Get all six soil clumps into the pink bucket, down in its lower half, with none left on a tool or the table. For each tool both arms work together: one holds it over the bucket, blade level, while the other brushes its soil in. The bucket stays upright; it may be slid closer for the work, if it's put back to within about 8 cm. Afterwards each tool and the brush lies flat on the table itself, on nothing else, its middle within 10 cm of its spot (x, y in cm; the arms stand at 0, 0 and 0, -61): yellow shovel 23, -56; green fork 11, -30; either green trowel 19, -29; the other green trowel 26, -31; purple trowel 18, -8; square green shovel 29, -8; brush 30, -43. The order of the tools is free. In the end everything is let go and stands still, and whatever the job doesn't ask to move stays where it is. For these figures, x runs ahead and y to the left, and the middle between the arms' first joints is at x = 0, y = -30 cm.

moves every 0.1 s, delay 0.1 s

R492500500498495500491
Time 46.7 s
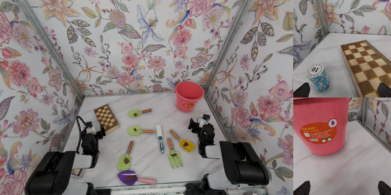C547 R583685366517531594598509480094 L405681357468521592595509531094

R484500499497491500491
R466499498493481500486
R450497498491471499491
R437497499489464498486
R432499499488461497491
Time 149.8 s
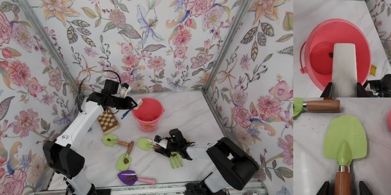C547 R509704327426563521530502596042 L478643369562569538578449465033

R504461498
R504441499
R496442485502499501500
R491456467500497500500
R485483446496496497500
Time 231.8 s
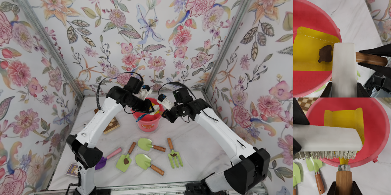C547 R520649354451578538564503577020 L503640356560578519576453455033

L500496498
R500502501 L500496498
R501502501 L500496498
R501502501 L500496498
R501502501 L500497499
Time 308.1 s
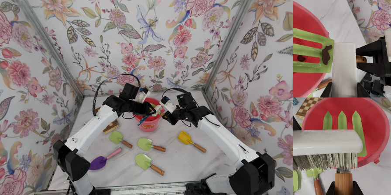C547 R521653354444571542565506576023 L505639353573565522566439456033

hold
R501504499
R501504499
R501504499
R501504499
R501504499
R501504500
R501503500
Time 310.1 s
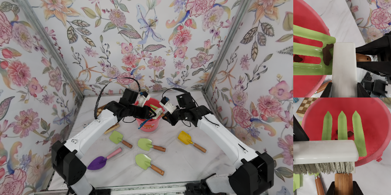C547 R521654354445573540565508576023 L506645352576561521563437455033

R498496502502499502490 L497505503
R498496502 L495506504498499500490
R498496501 L492506507
R499498500 L490507508498497501490
L487506511498496501490
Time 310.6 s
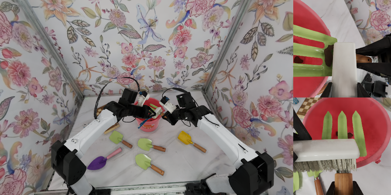C547 R520653354444572541565507576023 L505645353577560522563436455033

L485505513498496501490
R500501498 L482503516498494501490
R501501498 L479503519498493502490
R501502498 L477504520498493502490
R501502498 L475505521498492502490
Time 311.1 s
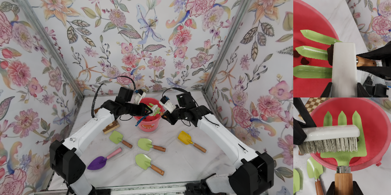C547 R520653355442571541564507577023 L500645358576559525564435458033

R501502498 L473507523498491502490
R501502498 L473508522499491502490
R502502498 L474509521499492502490
R502502498 L474510520499492502490
R502501499 L472509521499491502490
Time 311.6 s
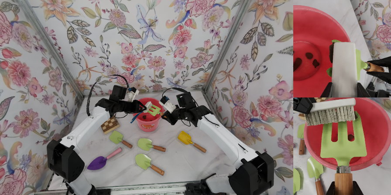C547 R520653354442571541564508577023 L492645364574559532567435465033

L472510520499491502490
L470505520499491503490
L471500520499491504490
L477490516499493503490
L483480513499494502490
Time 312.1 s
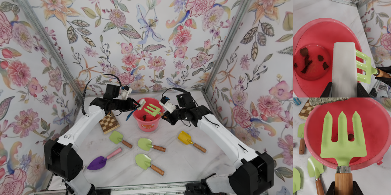C547 R520653354443571540564508577023 L482645370571560538570435471033

L489485510499496502490
L491498507498497503490
L493512505496498503490
L494515506495498503490
L494513507496498503490
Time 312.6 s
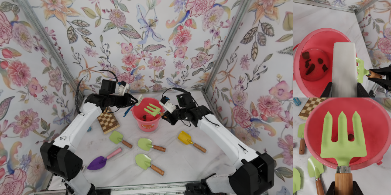C547 R520653354442571541564508577023 L480637371570558541570435471033

L494513507496498503490
L495511507498498502490
L497506505
L499501503
hold
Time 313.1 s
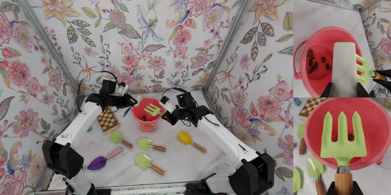C547 R520653354442571541564508577023 L479641372568561540572436475033

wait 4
R496495492500499499490
R492489484500497499490
R485481467501494499490
R477473452501491499490
R472477442501489499490
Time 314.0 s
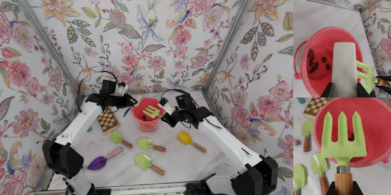C547 R517650348442572538560506580023 L478641372568561540572436475033

R472485439500489499490
R473504441499490498490
R474522443498492497490
R476538448497493496490
R475541456499494497490
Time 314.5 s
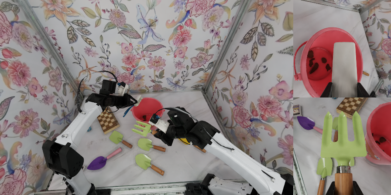C547 R506648320436572526542504591023 L479641372568561541572436474033

R474541465502495500490
R472541469503496502490
R472542473504497503490
R471542475504497505490
R470543477504497506490
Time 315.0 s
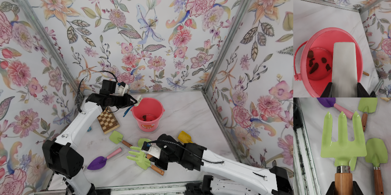C547 R499670300439577516528502596022 L479641372568561541572436474033

R469545478504497506490
R469548480503498506490
R470550481503498506490
R474547490503500507490
R476543496503501508490
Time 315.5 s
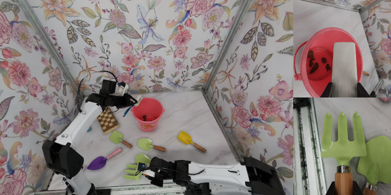C547 R494694286439579510517501599022 L479641372568561541572436474033

R479528503503503509490
R481515505503503510490
R491510504502503505490
R497507503501503502490
R499506502500503501521
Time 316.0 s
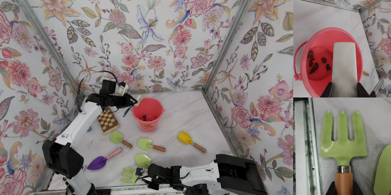C547 R488704285433574511517500599023 L479641372568561541572436474033

R500505502500502500521
R499505502500502500519
R500506501
R501506501
R501505500
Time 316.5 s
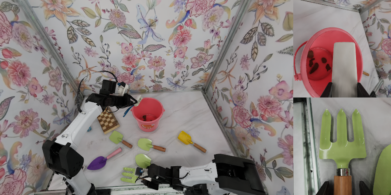C547 R488704286433573512518500598042 L479641372568561541572436474033

R502504500
R503504499
R503504499
R503504499
R503504499
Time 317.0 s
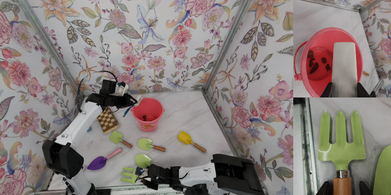C547 R487705286432572513519500598042 L479641372568561541572436474033

R503504499
R503504499
R503504499
R503504499
R503503499
R503504499
R503503499
R503503499
R504495499 L498497501
R505486499 L495493503499499500490
R506465500 L486482507499496500490
R505444501 L478472509499494501490
R497427515501503504500 L473467509499493501490
R491419528502506508500 L472468508498493501490
R493427541502508507505 L477481504495495501490
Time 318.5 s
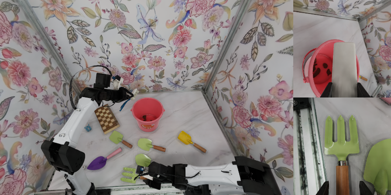C547 R490692287436575514520500598042 L472629378566558547573436476033

R496436546502509506505 L483493500494496502490
R494437548502509507505 L491504495493498502490
R490435549502508509500 L496508493493499502490
R488436552503508510500 L498506494495500501490
R488438553503508510500 L498504496497500501490
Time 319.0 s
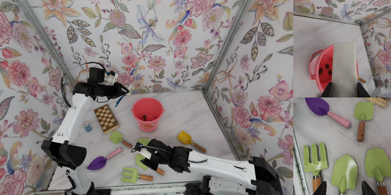C547 R489672307437574526537499593049 L467625379564560548574436481033

R489441555504509510500 L499502497
R488441557505509510500 L499502497
R489443560506509511500 L499501498
R490446563506510511500
R491453566507510511500
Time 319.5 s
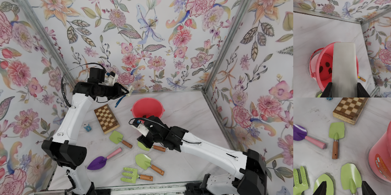C547 R486658329440571537552499585049 L467626378564561547574436482033

R491457568508511511500
R492465557508508510500
R493468547508506510500
R493467530508503510500
R493464520509502510500
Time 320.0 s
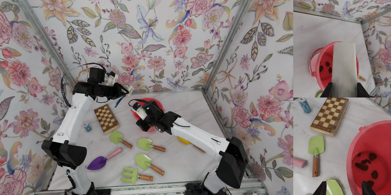C547 R485656350445570545563499578049 L467626378564561547575436482033

R492462514509500511500
R492462513509500511500
R492462513509500511500
R492462512509500511500
R492466511508500510500
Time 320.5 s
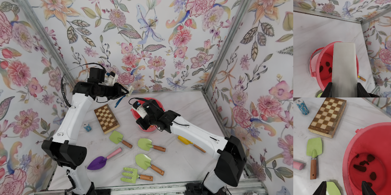C547 R484655352444569546563499577049 L467626378564561547575436482033

R494474507506500507500
R497483502504500505500
R499490500502500503500
R501495498
R502497498
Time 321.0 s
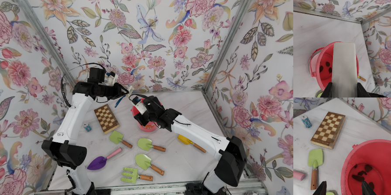C547 R482648355439561550563500577049 L467626378564561547575436482033

R502500498
R502502499
R502504499
R501505499
R501505499
R501505499
R501505499
R501504499
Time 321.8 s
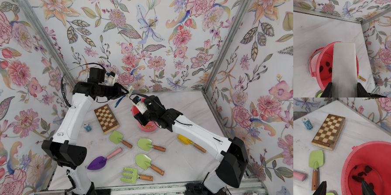C547 R482646354438560551563500577049 L467626378564561547575436482033

R501503499
R501502500
R501502500
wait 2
R498508502
R495514505
R491524508
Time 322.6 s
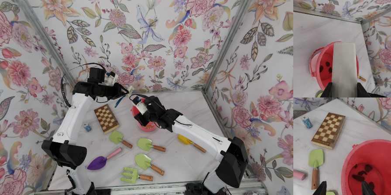C547 R482648354439561550563500577049 L467626378564561547575436482033

R488528512
R487529512
R487530512
R488525511
R488520510
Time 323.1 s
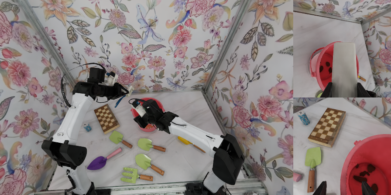C547 R481656356439562550563500577049 L467626378564561547575436482033

R489518509
R490517508
R491516507
R492517506
R492518506
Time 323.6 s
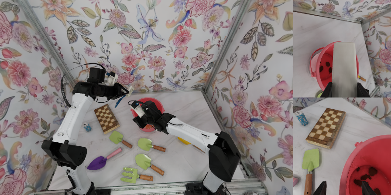C547 R479659358439560551564500577049 L467626378564561547575436482033

R492519506
R493518506
R494515505
R495513504
R495511503499500499484
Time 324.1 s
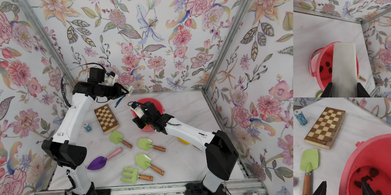C547 R478662358438560551564500577049 L467626378564561547575436482033

R495512503499500499484
R495512503499500499490
R496510502
R498506502
hold
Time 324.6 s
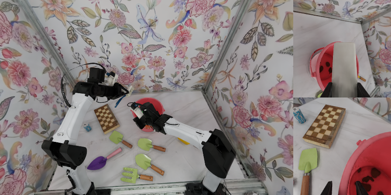C547 R477665359439561550564500577033 L467626378564561547575436482033

R500499501500500500490
R500500500500500499490
R500500500500500499494
hold
hold
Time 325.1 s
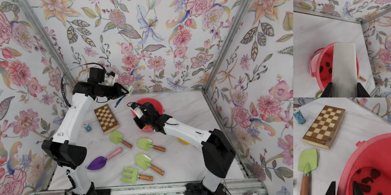C547 R477664360439561551564500577023 L467626378564561547575436482033

hold
R500500500500500500477
R500500500499500500477
R500501500499500500484
R500500500500499499484
R500500499500499499484
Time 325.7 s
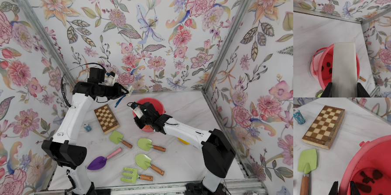C547 R477664360439561551564500577017 L467626378564561547575436482033

hold
hold
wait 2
R503499501
R506497502
R512497505
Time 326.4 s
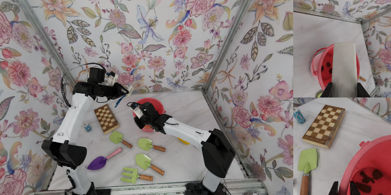C547 R477665359439562550564500577017 L467626378564561547575436482033

R517497508
R527497513
R535497516
R540498516
R541498513
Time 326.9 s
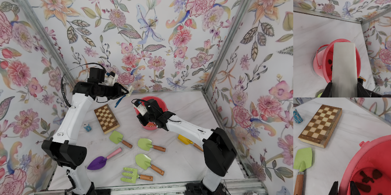C547 R483664365439562550563501577017 L467626378564561547575436482033

R539498510
R538498509
R537498509
R537498508
R537498508
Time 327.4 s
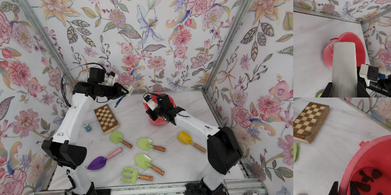C547 R497664373440562551565500576017 L467626378564561547575436482033

R536498507
R536498507
R536498508
R536498509
R535497510
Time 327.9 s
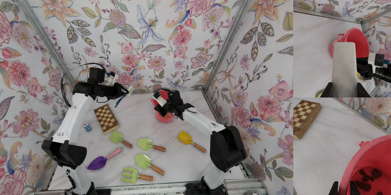C547 R511664379440561551564500576017 L467626378564561547575436482033

R534497512
R531497514
R529496514501497502490
R529496513501497502490
R529496513501497502490
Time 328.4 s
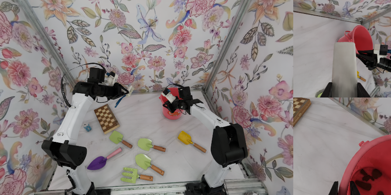C547 R526664386441563551565500576017 L467626378564561547575436482033

R530496513501497502490
R530496514501497502490
R529496513501497502490
R518496508500496502490
R515496506500496502490
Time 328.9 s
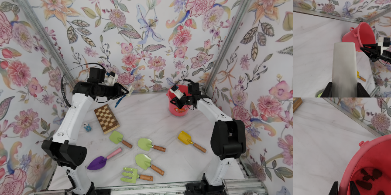C547 R540664393441563551566500575017 L467626378564561547575436482033

R513496505500496502490
R515495506501497503490
R512496504501498503490
R510496503501498503490
R507496502501498503490
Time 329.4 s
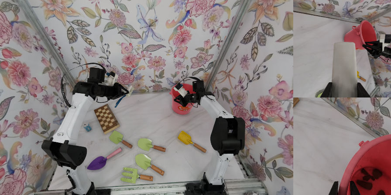C547 R546664397441563550565501576017 L467626378564561547575436482033

R506496503501498503490
R507496504501498503490
R505496503501498502490
R505496503501498502490
R506496502501498503490
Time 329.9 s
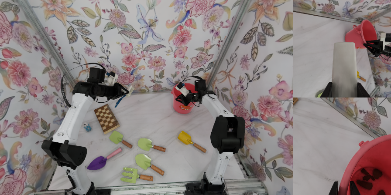C547 R549664398440563550564500577017 L467626378564561547575436482033

R505495502501499503490
R504496501501499503490
R501497500
R499497500500499503525
R499497500500499503525
